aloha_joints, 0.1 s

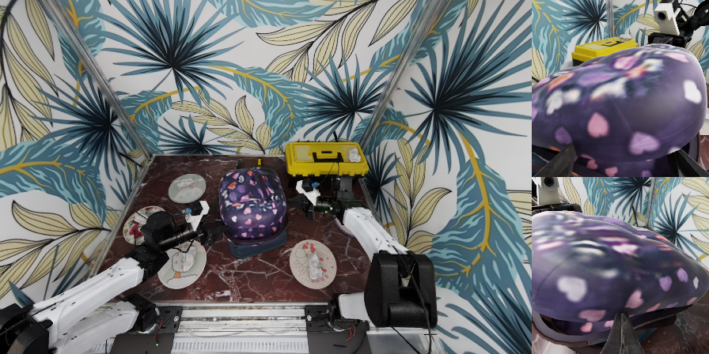R joints -2 84 53 -19 -69 -49, 328 -157 196, 26 92 -28, 96 -27 0, 0. L joints -25 62 23 29 32 5, 268 78 197, 52 -84 -16, -85 -53 3, 81. Camera -38 -61 799, 62 -2 -78, -1 -100 1
[-0.441, 1.084, 0.399, 0.506, 0.557, 0.086, 0.86, -0.037, 1.460, 0.924, -0.326, -1.202, -0.848, 0.00]

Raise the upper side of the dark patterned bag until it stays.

[-0.552, 1.057, 0.418, 0.525, 0.325, -0.098, 0.85, -0.024, 1.441, 0.970, -0.394, -1.218, -0.835, 0.00]
